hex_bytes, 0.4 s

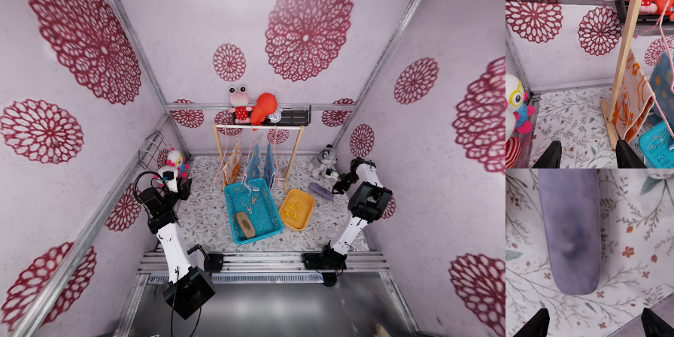R 521 797 492, -13 99 10, 67 1 74, 77. L -323 590 408, 20 19 96, 98 -2 -20, 49. Camera 891, 0 77 63, 100 0 0

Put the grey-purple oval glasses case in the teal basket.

9857638AA81E7F87A02A6800800800800800800776
